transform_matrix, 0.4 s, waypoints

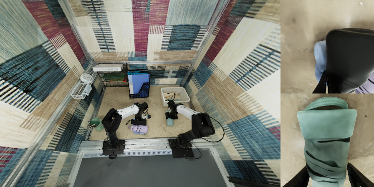R 229 -263 25, -1 0 -100, -6 -100 1, 70. L 221 74 52, 0 2 -100, -100 6 0, 0. Camera -112 59 889, 63 -1 -78, -2 -100 -1
right matrix: 0.998 -0.061 -0.015 0.229 -0.061 -0.998 -0.004 -0.263 -0.014 0.005 -1.000 0.025; gripper: 0.070
left matrix: -0.063 -0.998 -0.001 0.221 -0.998 0.063 0.017 0.074 -0.017 0.002 -1.000 0.052; gripper: 0.000

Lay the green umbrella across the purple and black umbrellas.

right matrix: 0.998 -0.062 -0.013 0.229 -0.062 -0.998 -0.004 -0.263 -0.013 0.005 -1.000 0.025
left matrix: -0.068 -0.998 -0.003 0.231 -0.998 0.068 0.010 0.083 -0.010 0.004 -1.000 0.113
